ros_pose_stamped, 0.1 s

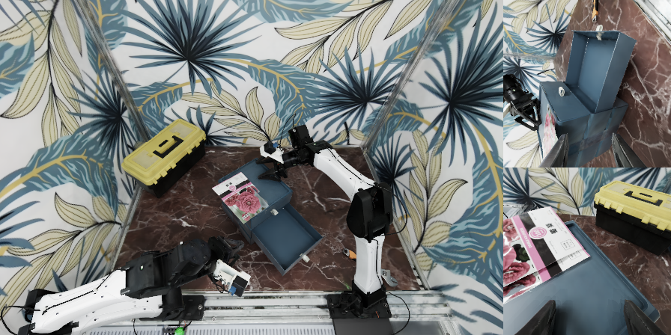R 409 15 236, -4 90 -44, 100 7 5, 68. L 110 92 237, 45 -71 -53, -52 27 -81, 40. Camera -114 62 894, 63 -2 -78, -1 -100 1
right_pose: {position: {x: 0.4086, y: 0.0151, z: 0.2356}, orientation: {x: -0.569, y: -0.629, z: -0.376, w: 0.375}}
right_gripper: {position: 0.0676}
left_pose: {position: {x: 0.1103, y: 0.0924, z: 0.2368}, orientation: {x: -0.366, y: 0.795, z: -0.480, w: 0.065}}
left_gripper: {position: 0.0399}

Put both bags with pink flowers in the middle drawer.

right_pose: {position: {x: 0.4077, y: 0.0145, z: 0.2191}, orientation: {x: -0.590, y: -0.623, z: -0.352, w: 0.373}}
right_gripper: {position: 0.0684}
left_pose: {position: {x: 0.1074, y: 0.1072, z: 0.2378}, orientation: {x: -0.312, y: 0.798, z: -0.514, w: 0.044}}
left_gripper: {position: 0.0389}
